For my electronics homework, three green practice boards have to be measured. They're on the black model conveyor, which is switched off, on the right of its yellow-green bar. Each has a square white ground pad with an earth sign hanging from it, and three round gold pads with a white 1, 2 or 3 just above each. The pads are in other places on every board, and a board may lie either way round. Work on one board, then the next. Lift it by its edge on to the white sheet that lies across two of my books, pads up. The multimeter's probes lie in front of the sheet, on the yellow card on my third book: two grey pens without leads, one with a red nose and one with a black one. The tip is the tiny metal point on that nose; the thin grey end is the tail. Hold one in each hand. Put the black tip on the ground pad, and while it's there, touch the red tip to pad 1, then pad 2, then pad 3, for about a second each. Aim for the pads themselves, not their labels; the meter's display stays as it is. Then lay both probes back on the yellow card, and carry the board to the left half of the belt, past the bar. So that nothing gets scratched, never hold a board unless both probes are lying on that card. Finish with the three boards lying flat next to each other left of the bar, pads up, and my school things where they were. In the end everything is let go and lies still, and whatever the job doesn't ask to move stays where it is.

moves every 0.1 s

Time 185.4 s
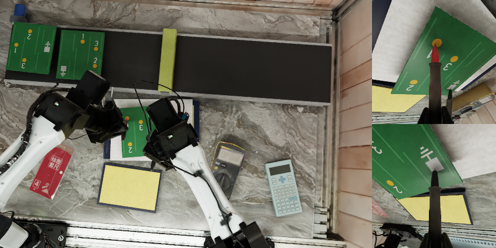C583 R474715252462591483583526451011 L453717271542590488576472558012

R501502500 L502505502
R501502500 L502503502
R501502500 L501503502
R501502500 L502503502
R501502500 L501503502
R501502500 L501503502
R501502500 L501496502501500499490
R501502500 L501490503502500498490
R501502500 L502485500504500497490
R501502500 L503480498505500497490
R501502500 L504479487505500496490
R501502500 L504478478505500496490
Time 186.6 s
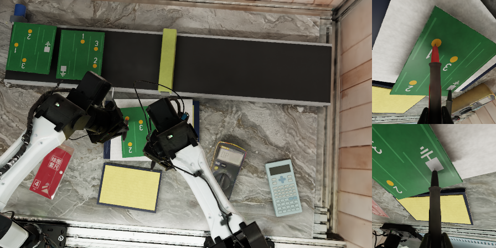C583 R474715252462591483583526451011 L453717270542590488576471558012

R501502500 L505479467504500496490
R501502500 L505481466504500496490
R501502500 L505484471504499496490
R501502500 L503486482503498497490
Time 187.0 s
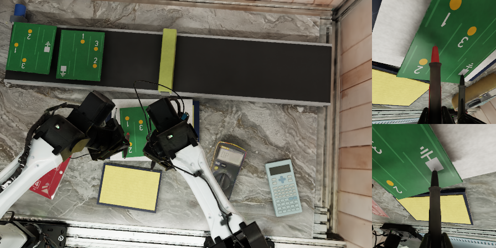C583 R474715252462591483583526451011 L454716260543590488577471557012

R501502500 L503487487503498497490
R501502500 L502487488503499497490
R501502500 L501488485502499497490
R501502500 L501487486502500497490
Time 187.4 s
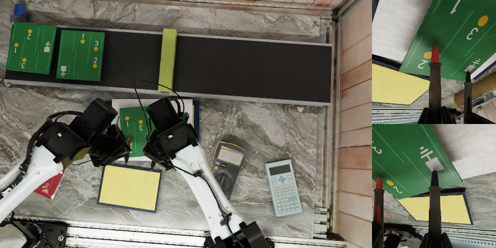C583 R474715252462591483583526451011 L455717256543590488576471558012

R501502500 L501486488502499497490
R501502500 L501487490503500497490
R501502500 L500489490502500498490
R501502500 L500491490
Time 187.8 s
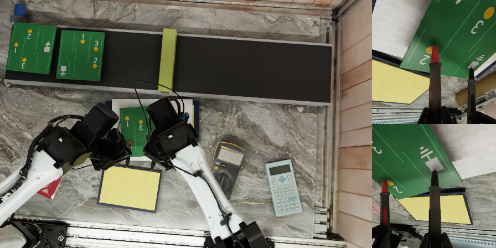C583 R474715252462591483583526451011 L456717254543590489576471558012

R501502500 L500491491
R501502500 L500491491
R501502500 L499491491
R501502500 L499491492
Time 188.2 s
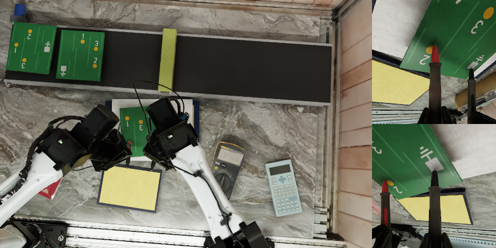C583 R474715252462591483583526451011 L456717254543590490576470558012

R501502500 L499491492
R501502500 L500491492
R501502500 L500491492
R501502500 L500491495
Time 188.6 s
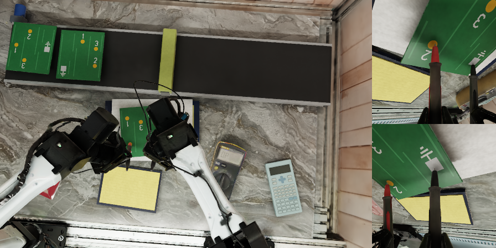C583 R474715252462591483583526451011 L456716252543590490576469557012

R501502500 L499493498
R501502500 L499497499
R501502500
R501502500
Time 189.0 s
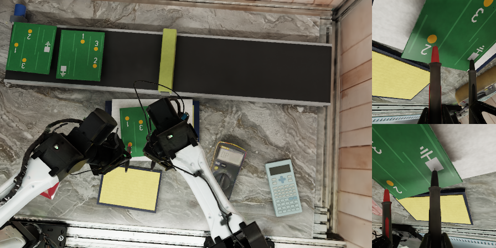C583 R474715252462591483583526451011 L456715252544589490576469557012

R501502500
R501502500
R501502500
R501502500 L501502502499500501490
R501502500 L502504502
R501502500 L502506502
R501502500 L502508503499500501490
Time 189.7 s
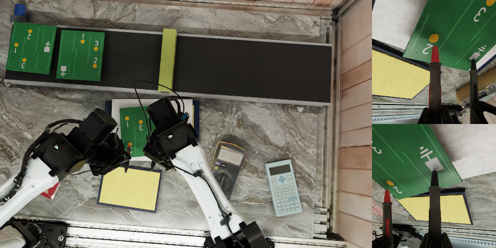C583 R474715252462591483583526451011 L455715251544589489576470557012

R501502500 L502510503498500502490
R501502500 L502512503498500502490
R501502500 L502511503
R501502500 L502508503
R501502500 L502506503
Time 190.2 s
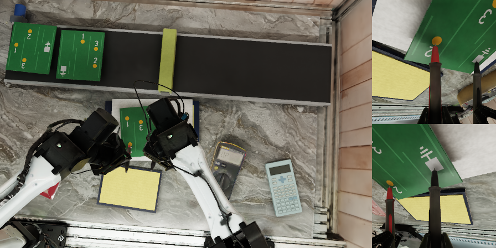C583 R474715252462591483583526451011 L455716251543590488576471558012

R501502500 L502506503
R501502500 L502505503
R501502500 L503503503
R501502500 L503503503
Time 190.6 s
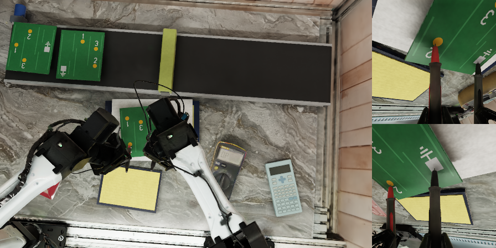C583 R474715252462591482583526451011 L455717251542590488576472558012

R501502500 L502503503
R501502500 L502503503
R501502500 L502503503
R501502500 L502503503
R501502500 L502503502
R501502500 L502496503502500499490
R501502500 L502490503503500498490
R501502500 L503485505504500497490
R501502500 L504480507505500495490
R501502500 L508479515505500495490
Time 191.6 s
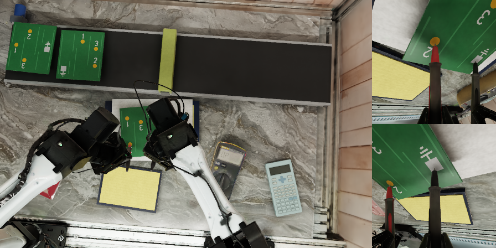C583 R474715252462591482583526451011 L456716252543590488576471558012

R501502500 L511480522505500496490
R501502500 L513484529504500497490
R501502500 L511493527
R501502500 L507498521499501501490
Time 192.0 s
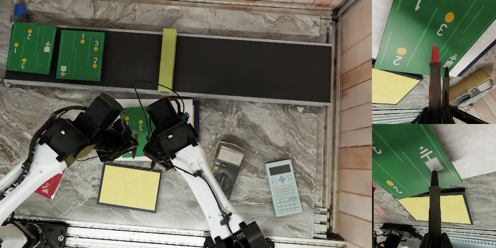C583 R474715252462591482583526451011 L461713262546588492574466558012

R501502500 L503497512
R501502500 L502496509
R501502500 L501495507
R501502500 L502496508500501501490
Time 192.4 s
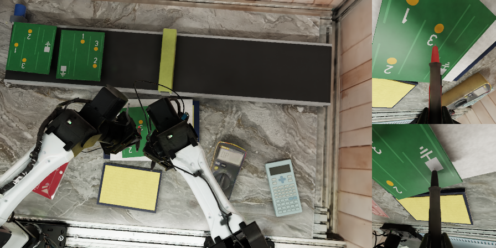C583 R474715252462591482583525451011 L463714265545589491575468558012

R501502500 L502497508
R501502500 L501497507
R501502500 L499496505
R501502500 L498497505499501501490
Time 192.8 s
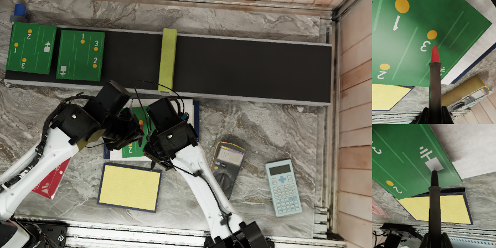C583 R474715252462591482583525451011 L464715267545589491575468558012

R501502500 L498499505
R501502500 L499499504
R501502500 L498498501
R501502500 L498495499
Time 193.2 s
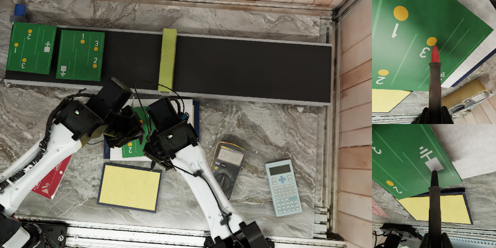C583 R474715252462591482583525451011 L464716269544589490575470559012

R501502500 L498493499
R501502500 L498492500
R502502500 L498493500
R502502500 L499494500
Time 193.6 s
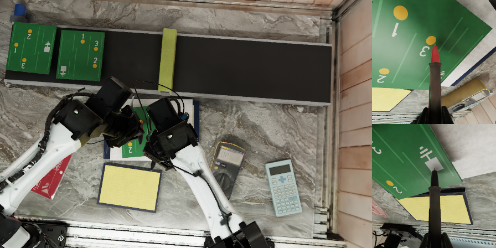C583 R474715252462591482583525451011 L464715269544589489576470558012

R501502500 L499496499
R501502500 L499496499
R501502500 L500496500
R501502500 L500496500
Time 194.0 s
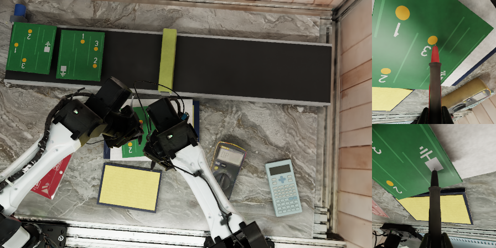C583 R474715252462591482583525451011 L464715269543589489576470558012

R501502500 L500496500
R502502500 L500496500
R501502500 L500496500
R501502500 L500496500
R501502500 L500497500
R502502500
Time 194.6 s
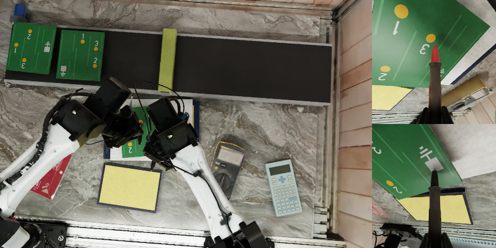C583 R474715252462591482583525451011 L464714269544589490576469558012

R502502500
R501502500
R501502500
R501502500 L501503501499500501490
R501502500 L501505501
R502502500 L501507501
R502502500 L501510501498500502490
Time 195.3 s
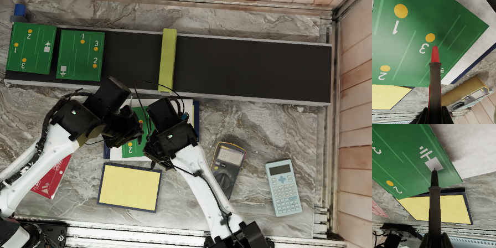C583 R474715252462591482583525451011 L464714269544589490576469558012

R502502500 L501511501
R501502500 L501513501497500502490
R501502500 L501515500497500503490
R501502500 L501517500497500503490
R502502500 L501517500497500503490
R501502500 L501517500497500503490
R501502500 L501517500497500503490
R501502500 L501517500497500503490
R501502500 L501514500497500502490
R502502500 L501507501
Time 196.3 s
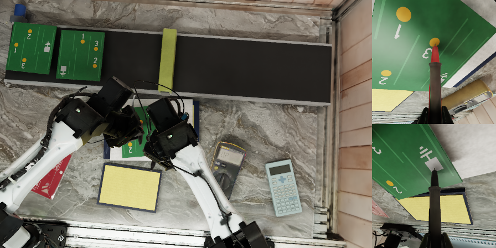C583 R474715252462591482583525451011 L464717269543590488576472558012

R502502500 L501505501
R501502500 L501506501
R501502500 L501506500
R501502500 L501505500
R502502500 L501505500
R502502500 L500505501
R502502500 L500502501500500500490
R501502500 L501498501501500499490
R501498500502499500490 L501491501503500498490
R501495500 L501485501504500497490
R501489500504499501490 L501478501506500496490
R501482501506499502490 L501471501507500495490
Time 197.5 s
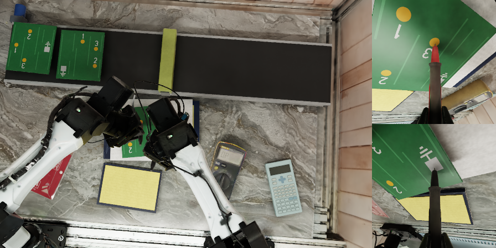C583 R474715252462591482583525451011 L464717269543590488576472558012

R501475501509499504490 L498471496510502496490
R501468501511499505490 L494473489513504499490
R502469495513496504490 L488477480517507502490
R504474488513493504490 L485483473520509505490
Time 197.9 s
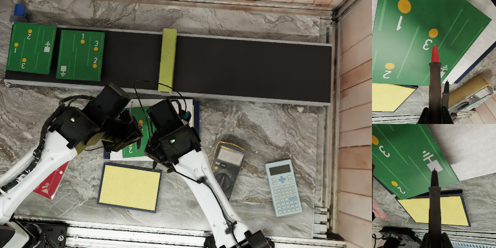C583 R476711253464593489584527453011 L463714265542591493578468553012

R507482480515489501490 L483487471523510507490
R509487475518485499490 L482487474526511508490
R509487473521481498490 L482487477527511508490
R508486474524479498490 L482488479528510508490
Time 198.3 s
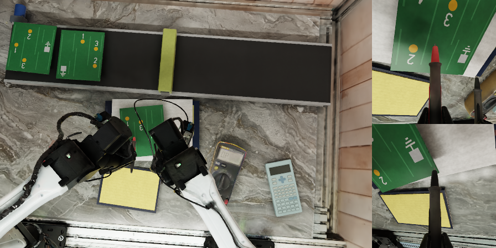C583 R482711245471596498590527466011 L459714253534594505587467536012

R509487477525479498490 L483491480528510508490
R510489478525479497490 L484493482528510507490
R508491480525479497490 L488497485528509506490
R506493482525479497490 L492500487529509506490
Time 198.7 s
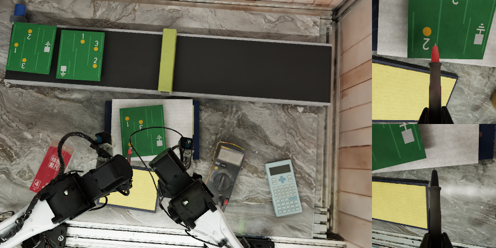C583 R487712236477597512596524489011 L455716243527594520594470516012

R501496485525479497490 L496503489530509505490
R498498488526480498490 L499504491530508504490
R494499491526480499490 L500503492530508503490
R492499494527481500490 L501502494530507502490
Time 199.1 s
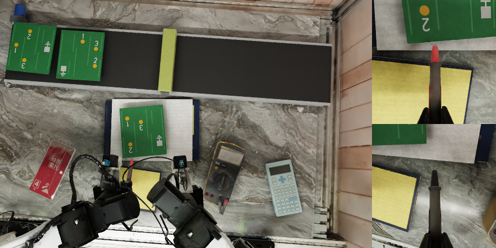C583 R489716229481594527598516512011 L455723234523590537597477497012

R490499496527481500490 L502500494530507501490
R489498497526482501490 L502499495529507500490
R489494500521487503490 L501494502523504499490
R489492501520488504490 L500496505520502500490
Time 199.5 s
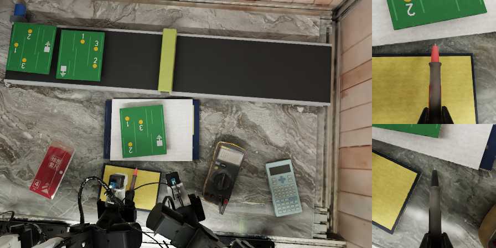C583 R490719225480590540595508530011 L456727228525583550597482482012

R489492500520488504490 L499498506517501501490
R489494498518488503490 L496502505515500503490
R490493499515490504490 L494502504512500503490
R489490502513492505490 L494500507510499502490
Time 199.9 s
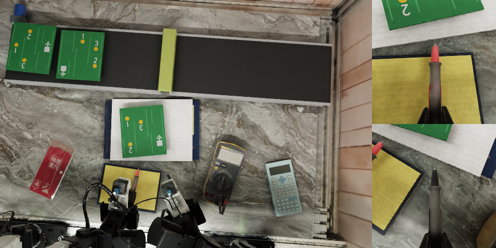C583 R490721224478584550592500540011 L457729228524579556597486478012

R489490501512493505490 L493500508509499502490
R489490500510493505490 L492500507508499503490
R490490500508495506490 L492501507507499503490
R491490501506496506490 L492501507506499504490
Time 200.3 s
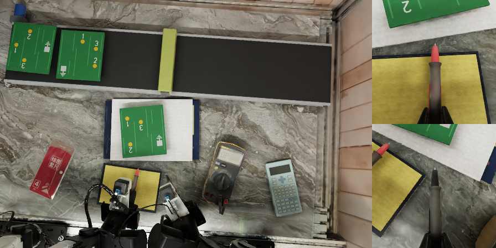C583 R489722224477580555590496544011 L456732228522578558597489478012

R490489501505497506490 L492500507506499503490
R490489501504497506490 L493498507506499502490
R490490501503497506490 L494494507506499501490
R490490500503497506490 L494493507506499501490
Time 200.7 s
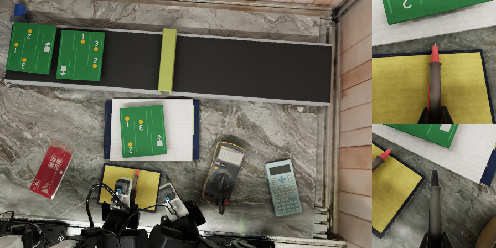C583 R489721224476579556590496544011 L456733228521579558597491478012

R492491500502497506490 L494493507506499501490
R494494500501498504490 L494493507506499501490
R497498500 L494494506506499501490
R499502499 L495495504504500501490
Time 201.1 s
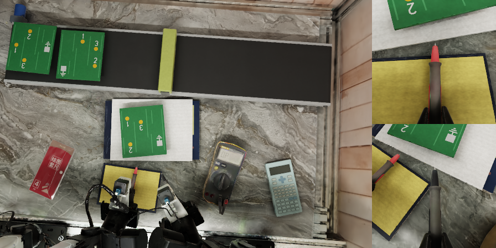C583 R487719224471576558589499546011 L455733229519577561597493478012

R500502499 L497495502
R500502499 L499496500
R500502498 L500496500
R500502498
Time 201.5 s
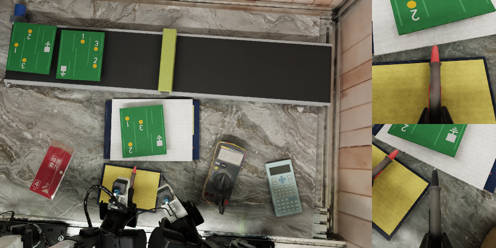C583 R487719224471577557589499546011 L454731230519576563597493478012

hold
hold
hold
hold
